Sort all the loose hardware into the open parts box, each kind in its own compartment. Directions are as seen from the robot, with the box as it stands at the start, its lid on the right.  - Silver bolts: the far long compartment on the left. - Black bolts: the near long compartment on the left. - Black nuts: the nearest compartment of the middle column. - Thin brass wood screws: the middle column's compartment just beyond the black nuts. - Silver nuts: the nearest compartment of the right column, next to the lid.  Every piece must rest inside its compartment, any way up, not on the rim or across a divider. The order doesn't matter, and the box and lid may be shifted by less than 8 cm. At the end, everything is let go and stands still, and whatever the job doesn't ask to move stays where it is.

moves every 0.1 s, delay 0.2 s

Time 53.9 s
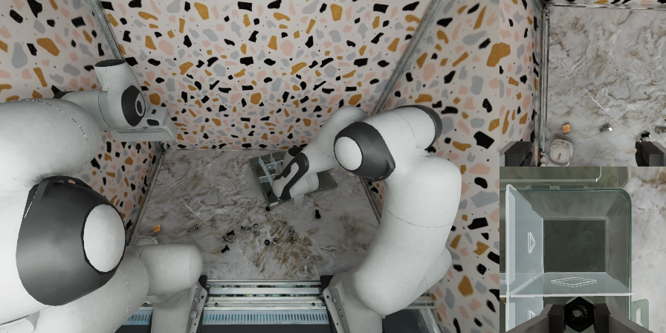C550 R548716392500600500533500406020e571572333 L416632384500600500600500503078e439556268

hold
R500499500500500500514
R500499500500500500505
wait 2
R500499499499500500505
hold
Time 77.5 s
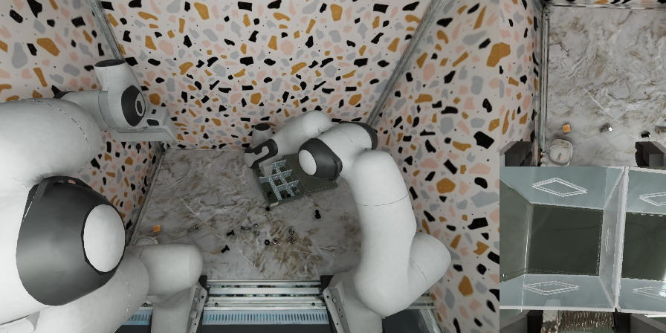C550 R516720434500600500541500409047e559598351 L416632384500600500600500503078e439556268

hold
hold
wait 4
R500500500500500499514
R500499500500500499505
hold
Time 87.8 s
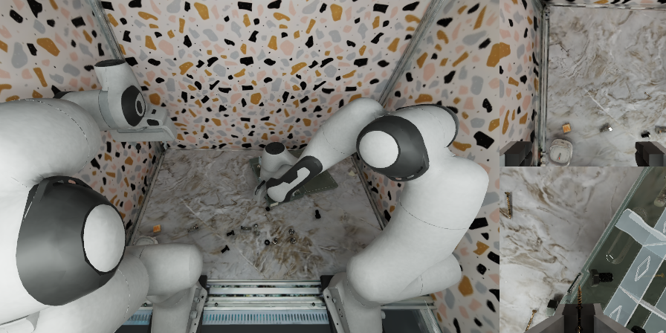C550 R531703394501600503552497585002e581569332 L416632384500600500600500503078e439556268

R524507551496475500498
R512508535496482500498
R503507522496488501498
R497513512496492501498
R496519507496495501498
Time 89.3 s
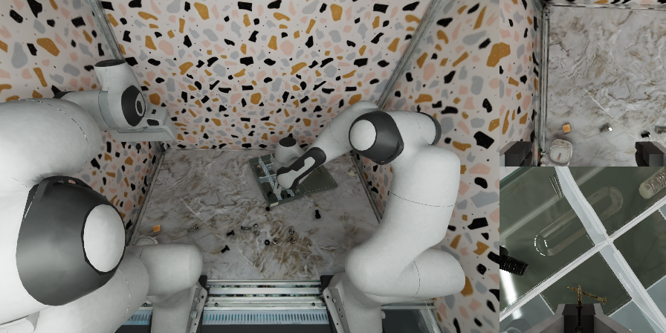C550 R541719408500600500527500596002e586581347 L416632384500600500600500503078e439556268

R497505506
R498505503
R499505503
R499504503
R499504503
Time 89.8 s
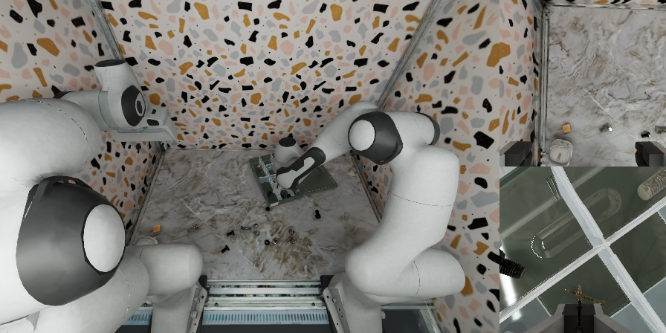C550 R541719408500600500527500596002e586582348 L416632384500600500600500503078e439556268

R498504503
R498504503
R498504503
R498503503
R499502503
R499501502
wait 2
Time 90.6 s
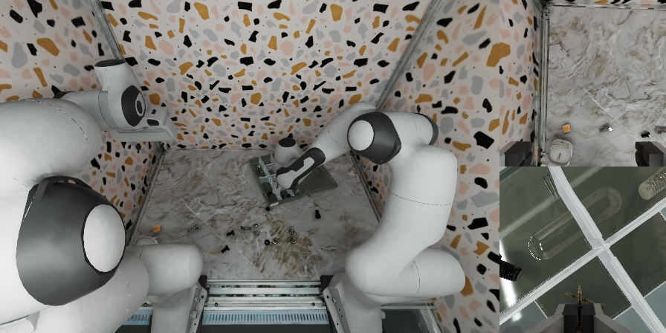C550 R540720409500600500528500596002e586583348 L416632384500600500600500503078e439556268

hold
hold
R500499500500499500514
R500499500500499500508
R500500500500500500506
hold
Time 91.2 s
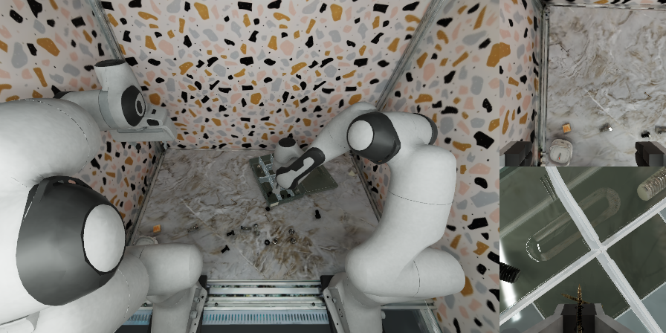C550 R540720409500600500527500596009e586583349 L416632384500600500600500503078e439556268

R500500500500500500506
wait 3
R501494499
R501488499
R501472499
R501457498
R502452492499499499500
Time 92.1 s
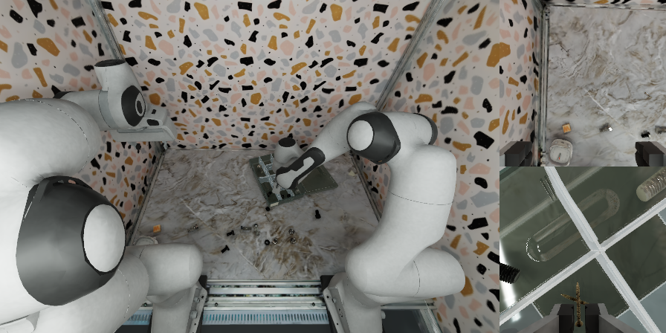C550 R540719410499600501527500596008e587582347 L416632384500600500600500503078e439556268

R504453484
R502466462498496498509
R499479444497493499509
R495488424497491499517
R492492412497489499513
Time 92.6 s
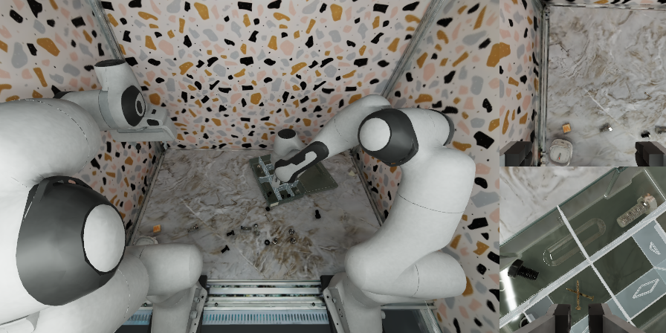C550 R537706407500600502525498597017e587575340 L416632384500600500600500503078e439556268

R491492405498488500513
R492492403500488499506
R492491403501489499500
R493491404501489498500
R494491406502489498500
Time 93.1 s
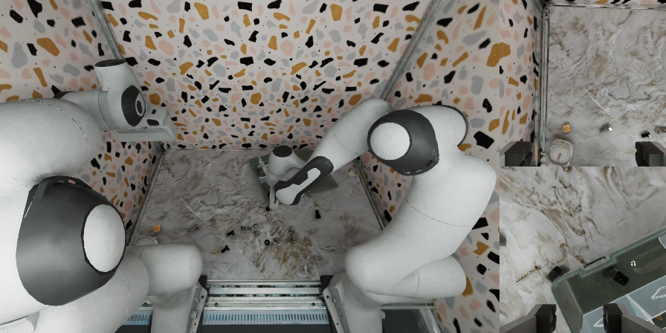C550 R528707376498600498508502600036e584567330 L416632384500600500600500503078e439556268

R495492408502489498500
R498493418502491498500
R500494428502492497500
R504496448502495497500
R506498464502497498500
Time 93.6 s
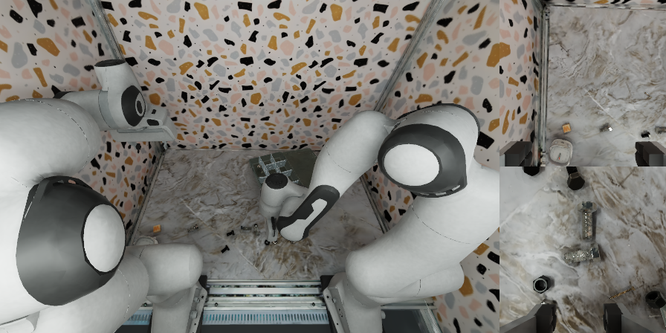C550 R520705341499600498491502600036e578561318 L416632384500600500600500503078e439556268

R509499480
R511499490
R511499495
R511499497
R511499497
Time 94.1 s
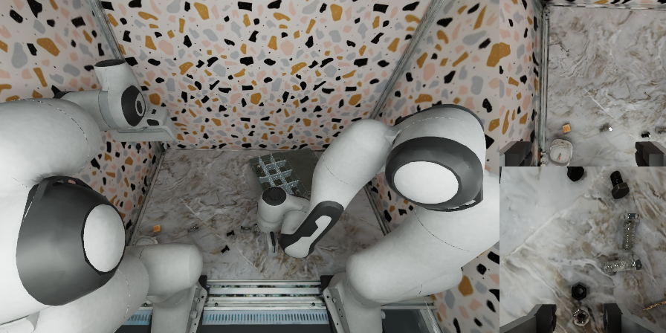C550 R519705335499600498488501599036e576560313 L416632384500600500600500503078e439556268

R511499497
R510499498
R507499499
R504499500
hold
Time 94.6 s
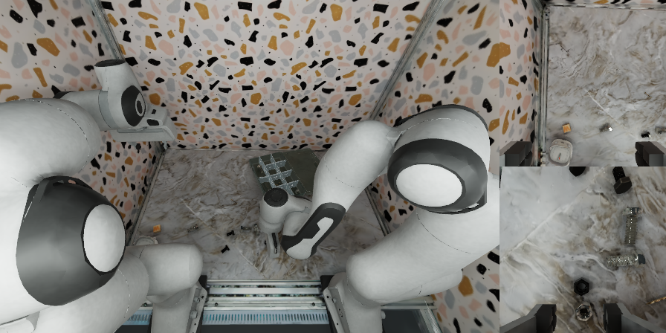C550 R522705334500600499489501599036e576559311 L416632384500600500600500503078e439556268

hold
hold
R498501499
R498501499
R498501499
hold
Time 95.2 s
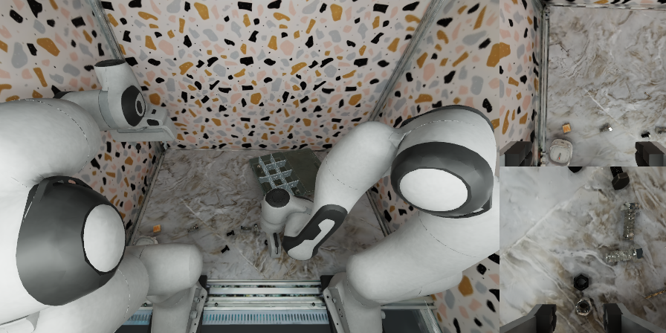C550 R522705334500600500489500599036e576559310 L416632384500600500600500503078e439556268

hold
hold
R497507502
R494513504500501500500
R493526504
R492538503499502500500
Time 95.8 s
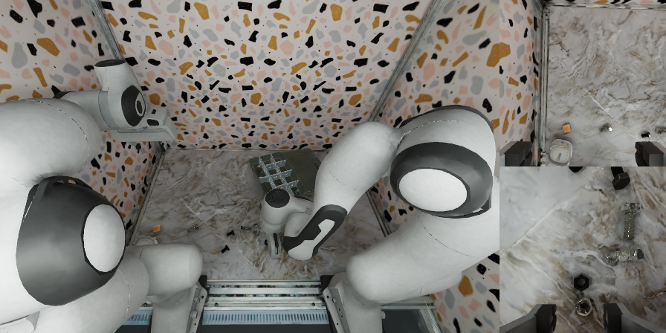C550 R523705335500600501490499599036e574560312 L416632384500600500600500503078e439556268

R493545502
R494548502497501500500
R495543502
R495536502
R496527502
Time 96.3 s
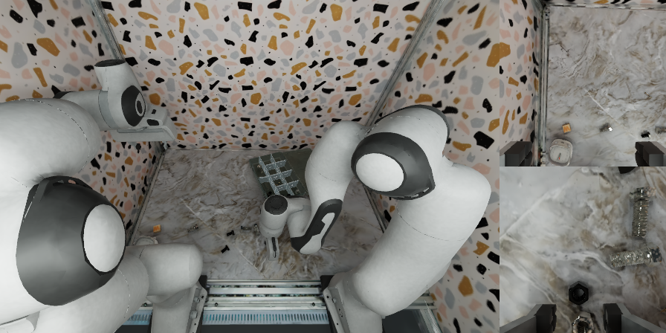C550 R522718335500600500491500600036e566567322 L416632384500600500600500503078e439556268

R497519501
R498511501
R500506500
R499503501
R499503501
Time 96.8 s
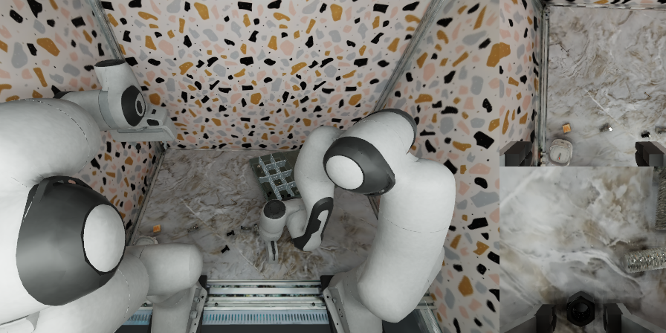C550 R523723334501600499492501600036e560572326 L416632384500600500600500503078e439556268

R498503501
R498503501
R498503501
R498503501
R498503502
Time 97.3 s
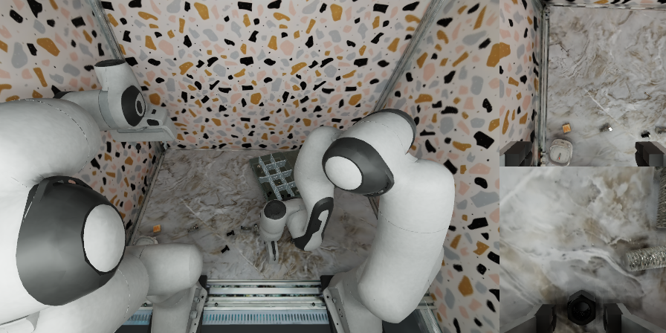C550 R523723334500600500491500600036e560572327 L416632384500600500600500503078e439556268

R498503502
R498502501
hold
hold
hold
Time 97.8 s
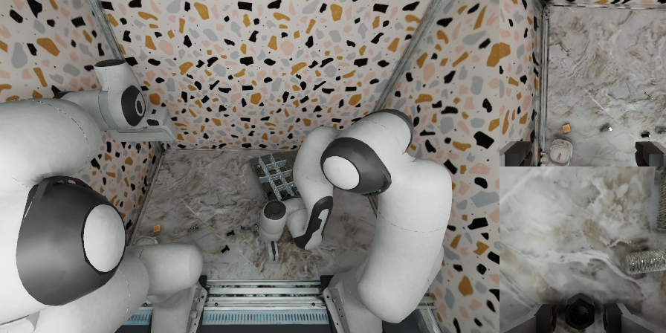C550 R522724334500600500491500600036e559573327 L416632384500600500600500503078e439556268

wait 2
R500499500500500500476
R500499500500500500476
R500499500500500500492
R501499500500500500492
R501499500500500500492
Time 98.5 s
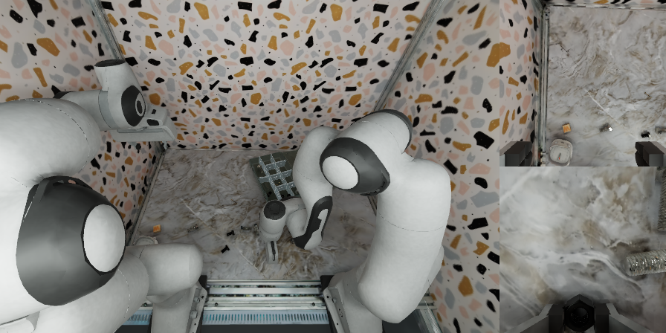C550 R522724334500600500491500600021e561573328 L416632384500600500600500503078e439556268

R501493501
R502487503
R507469517500498499490
R515453530501497498490
R528444552502494498490
R541442566503491497490
R549456575502489496490
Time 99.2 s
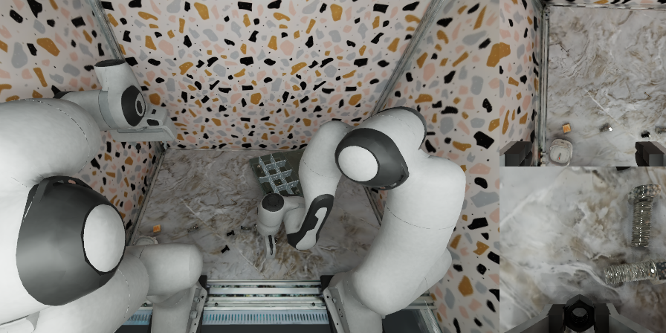C550 R519715342497600498490502599021e570569327 L416632384500600500600500503078e439556268

R551470576501488496490
R546485575500487496490
R538495575498487497490
R530500569497489498490
R524505563496490499490
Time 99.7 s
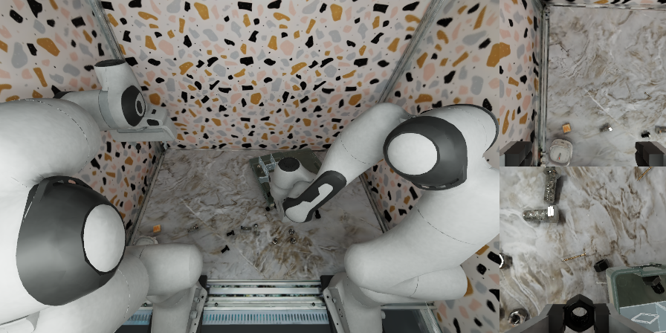C550 R537702376499600504476496597021e587563324 L416632384500600500600500503078e439556268

R517508546495492499490
R511509532495493499490
R506511516496495499490
R503512505496496499490
R503520500497497498490
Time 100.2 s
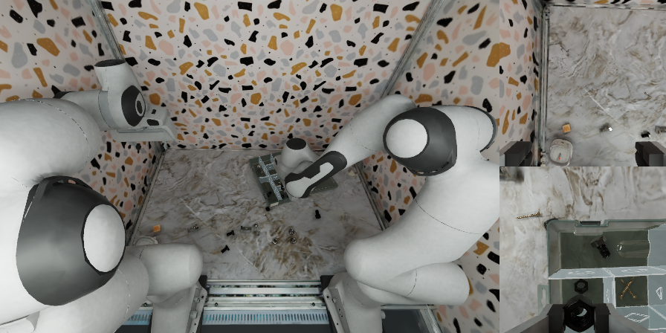C550 R543702392499600502469497595021e592567330 L416632384500600500600500503078e439556268

R503527498497497498490
R502532499498498498490
R500535499
R498530500
R498525500
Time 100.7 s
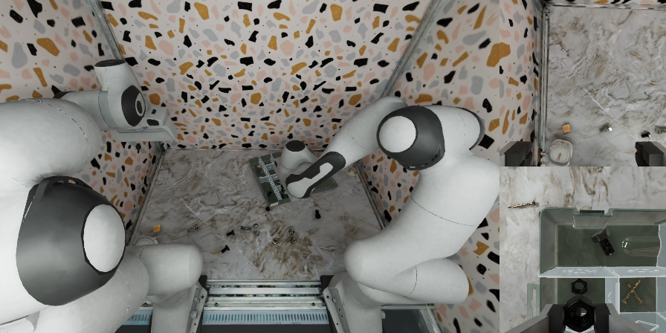C550 R544710391500600501467499594021e592571336 L416632384500600500600500503078e439556268

R498516501
R498509502
R499505502
R499503501
R501503498
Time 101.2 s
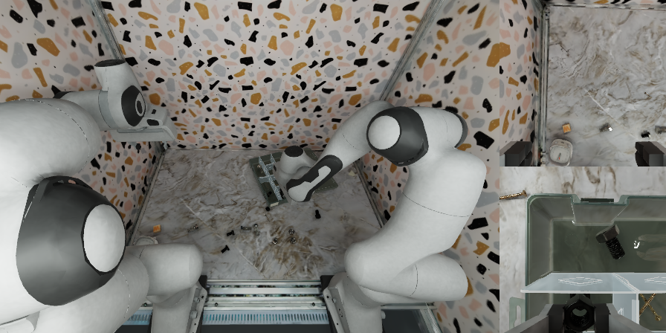C550 R543715392499600500467500594021e591574341 L416632384500600500600500503078e439556268

R502503495
R502503495
R502502496
R502502496
R502502496
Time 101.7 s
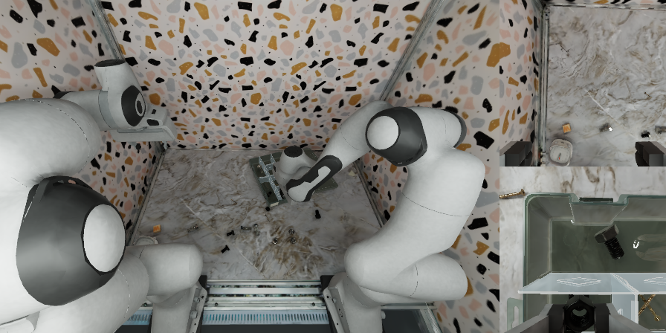C550 R544715391500600500467500594021e591574341 L416632384500600500600500503078e439556268

R502502496
R502502496
R501502496
R501501496
R500500497
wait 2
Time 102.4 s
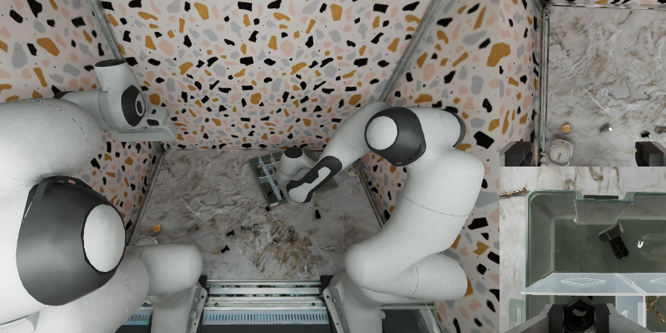C550 R544716390500600500467500594021e591574341 L416632384500600500600500503078e439556268

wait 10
R501499500500500500514
R501499500500500500505
hold
R501500499499500500495
R501501499499500500506
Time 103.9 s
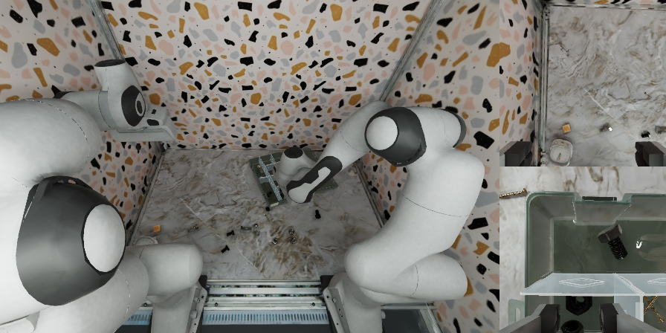C550 R544715391500600500467500594019e591574340 L416632384500600500600500503078e439556268

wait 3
R501493500
R501487499
R500474498
R499464496
R488466487
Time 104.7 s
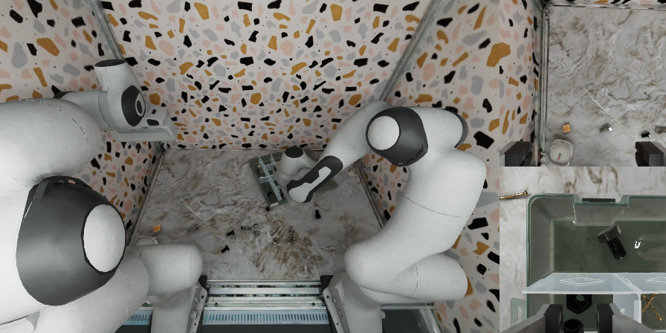C550 R543712391499600500468500595025e591572338 L416632384500600500600500503078e439556268

R478473478
R459484462500499498509
R444492451499500498509
R433497443499501498508
R427498441
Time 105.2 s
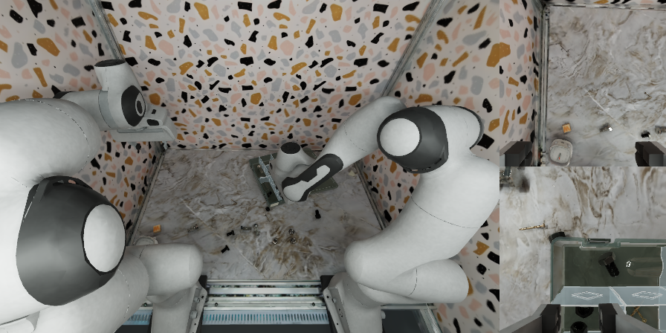C550 R534705383499600500466499594034e588568332 L416632384500600500600500503078e439556268

R427498442
R428498444
R428498446
R426499449
R430501455
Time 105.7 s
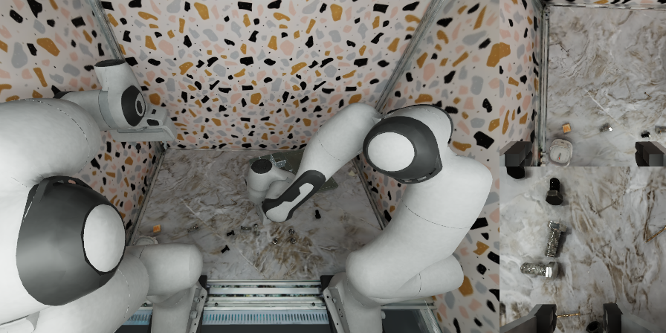C550 R503704357499600500467500594036e574568328 L416632384500600500600500503078e439556268

R435504460
R450508473
R462512483
R477513494
R486512501
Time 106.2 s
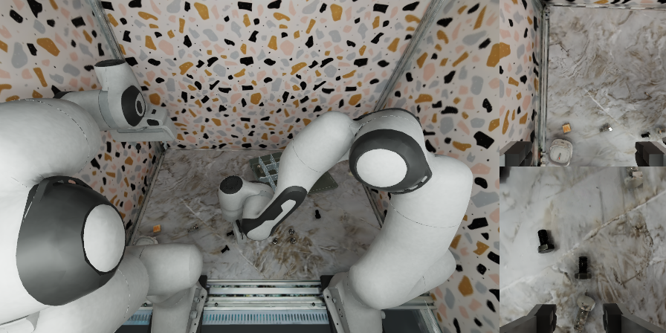C550 R485703343500600501467499594036e565569326 L416632384500600500600500503078e439556268

R491510504
R492508505
R492506504
R492505502
R494504500
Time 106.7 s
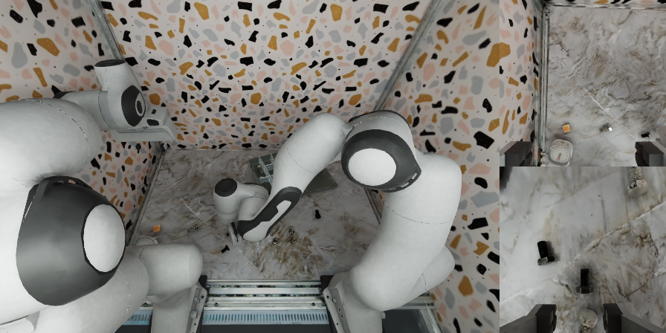C550 R483705343500600500467500595036e563572328 L416632384500600500600500503078e439556268

R497503499
R499501500
hold
R501498501
R501498500
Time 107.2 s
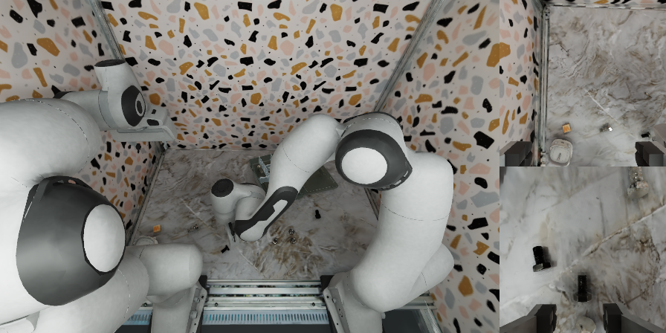C550 R482706343501600500467501595036e562573329 L416632384500600500600500503078e439556268

R501498500
R502498500
R502498500
R502498500
R502498500
R502498500
R502498500
R502498500
R502498500
R502499499
R502499499
R502500499
R502500499
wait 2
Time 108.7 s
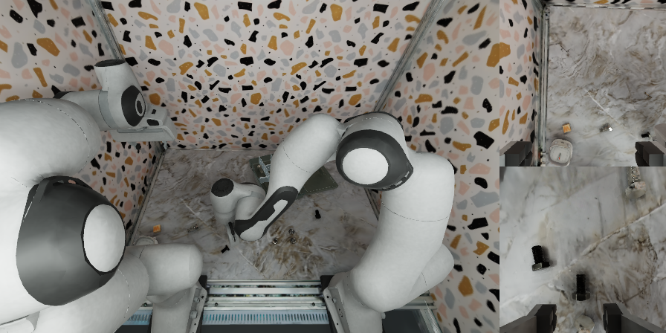C550 R482706344501600500467500595036e562573329 L416632384500600500600500503078e439556268

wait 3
R497506501
R494512503
R493526504
R491539504
R488547502
R486551500498502502500
R486545500498502503500
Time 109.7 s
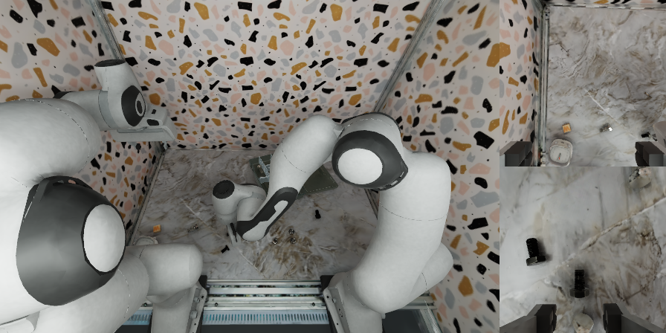C550 R483713345502600501467500594036e559576331 L416632384500600500600500503078e439556268

R487539500499501503500
R489529500
R490521500
R492514499
R493510499
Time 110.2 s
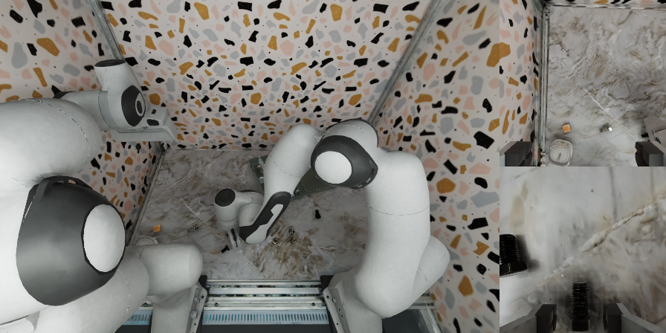C550 R483722344502600500467501594036e555582335 L416632384500600500600500503078e439556268

R493508499
R493508499
R493508499
R493508499
R493508499
R494508499
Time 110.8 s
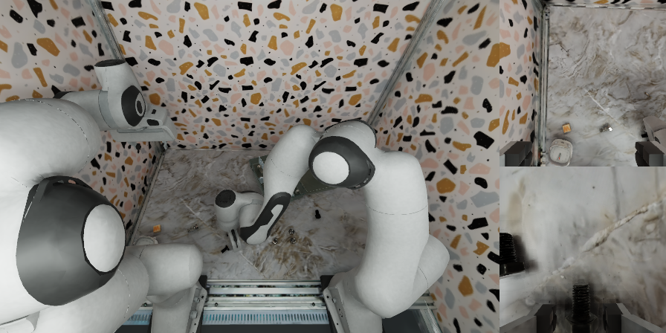C550 R483723344501600500467500595036e554583336 L416632384500600500600500503078e439556268

R494506500
R495504501
R496502502
R498500501
hold
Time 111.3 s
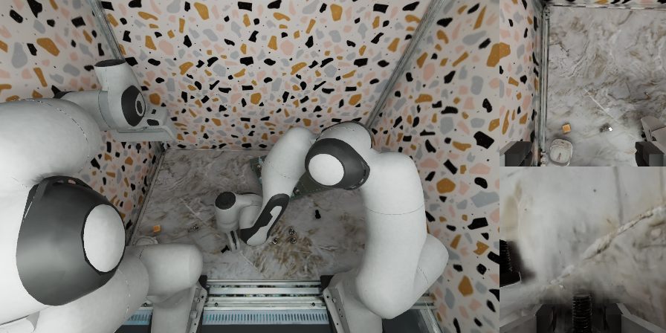C550 R482725344500600500468500595036e552585336 L416632384500600500600500503078e439556268

hold
hold
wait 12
R501499500500500499472
R501499500500500499472
R501499500500500499488
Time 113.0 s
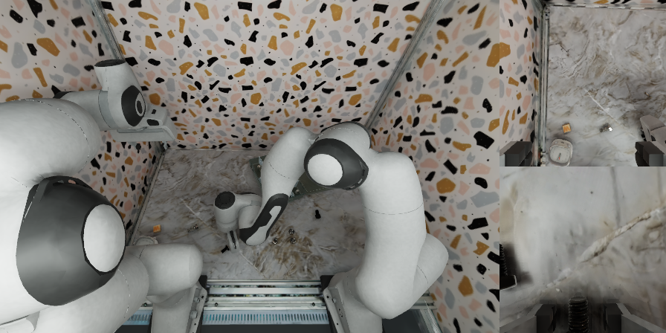C550 R481725344500600500468500595017e552585336 L416632384500600500600500503078e439556268

R501499500500500499495
R501499500500500499495
R501499500500500499495
R502493502
R503486503
R511469515
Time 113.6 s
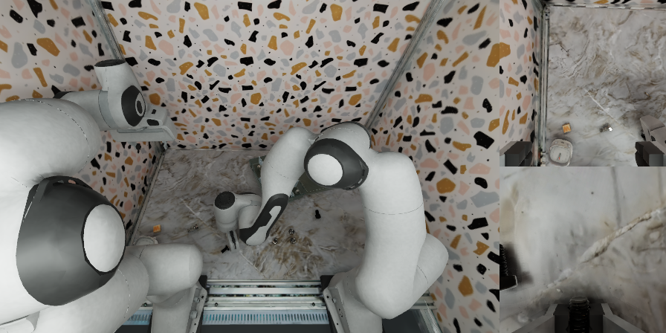C550 R481724344500600500468500595013e554584336 L416632384500600500600500503078e439556268

R520454526
R536447545
R549447560
R558460568
R561474570
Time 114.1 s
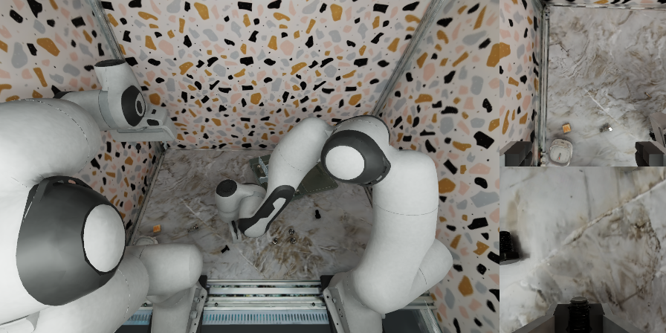C550 R487711355500600501469499595013e563577335 L416632384500600500600500503078e439556268

R559488568
R555496566497498501490
R551500565497498501490
R548501568497498502490
R540502563497499502490
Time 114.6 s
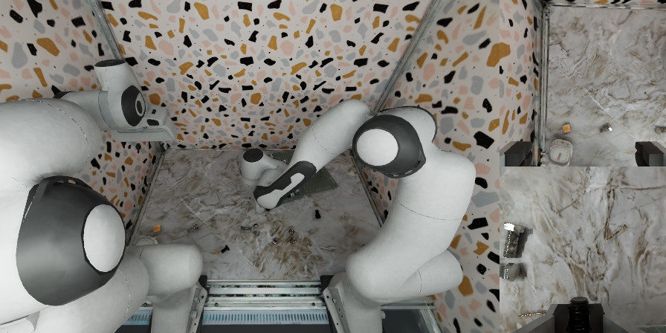C550 R511703382502600502468499595013e578572335 L416632384500600500600500503078e439556268

R532504557497499502490
R519507540497499502490
R509508527496499502490
R500513515496499502490
R496516509497499503490
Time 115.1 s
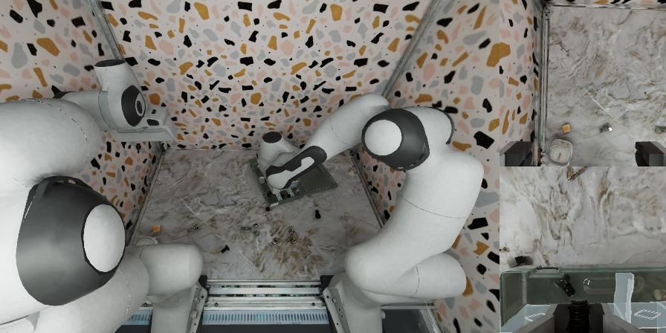C550 R525702400502600503468498595013e585573339 L416632384500600500600500503078e439556268

R496525507497499503490
R496533507498499502490
R496538508498499502490
R494541509499498503490
R493536510500499503490
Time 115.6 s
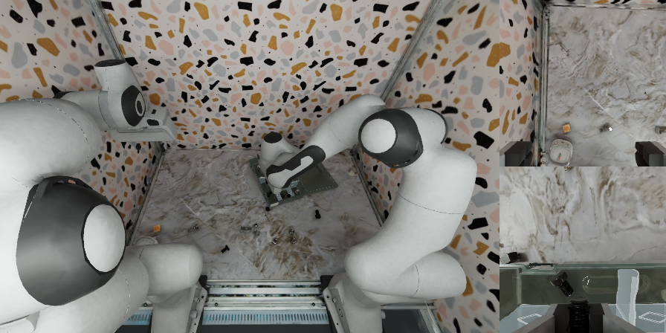C550 R526709400503600499468502595013e585577343 L416632384500600500600500503078e439556268

R493530510501500503490
R494521510
R494514510
R494509510
R495508509
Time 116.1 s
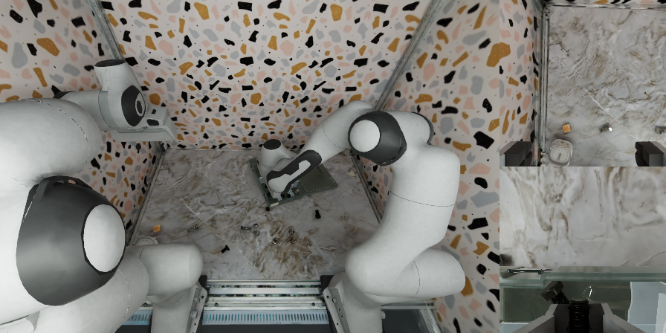C550 R526715400502600499467502594013e584581347 L416632384500600500600500503078e439556268

R496508506
R498508504
R499508503
R499507503
R498506503
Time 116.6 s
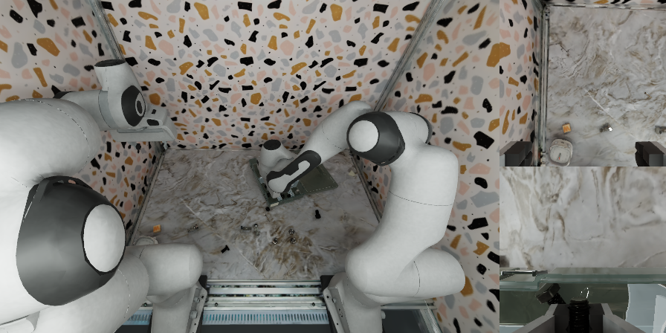C550 R525716401502600499467501594013e584582347 L416632384500600500600500503078e439556268

R498506503
R498505502
R499504502
R499502502
R499501502
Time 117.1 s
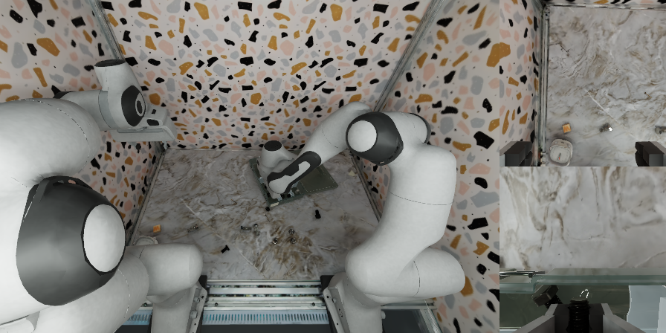C550 R525717401500600500467500594013e584582348 L416632384500600500600500503078e439556268

hold
hold
hold
hold
hold
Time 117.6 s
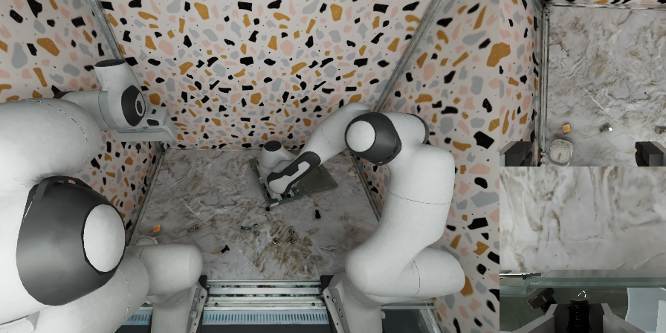C550 R525717401500600500467500595013e584583348 L416632384500600500600500503078e439556268

R501499500500500500515
R500499500500500500515
R500499500500500500514
hold
hold
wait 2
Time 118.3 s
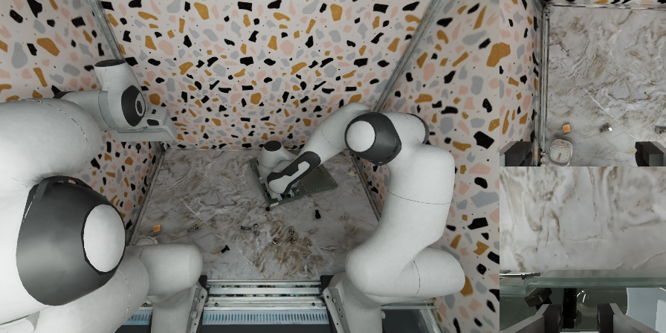C550 R525717402500600500467500595026e584582348 L416632384500600500600500503078e439556268

hold
R501493499
R501486498
R501472498
R501458497
R498458486498499499500
R496464474498498498500
R485477451497495498507
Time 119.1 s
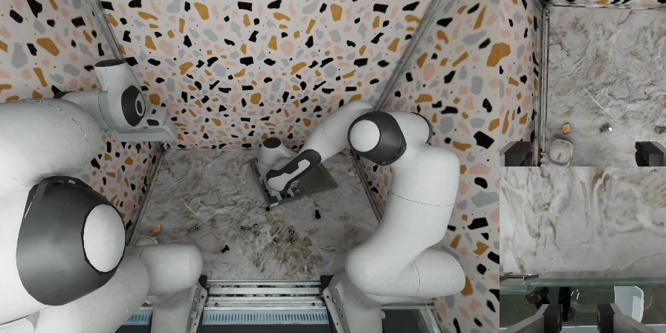C550 R522709403499600502468498595026e583579345 L416632384500600500600500503078e439556268

R476487433497494498507
R468493419497493498508
R462495413498493498505
R460495412499493499500
R461494414500493499500
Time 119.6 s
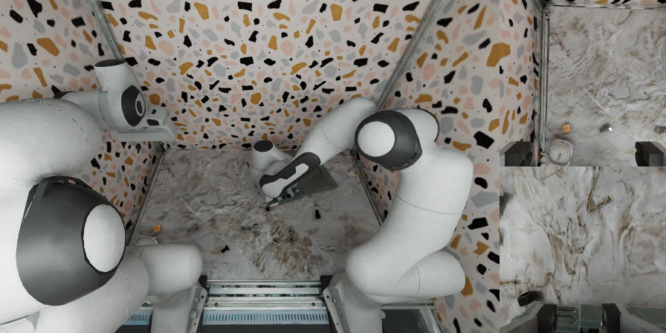C550 R508706380499600499459500591037e578574338 L416632384500600500600500503078e439556268

R462494417501493499500
R463495419501493499500
R463496420502493499500
R463496421502493499500
R466497428501493499500
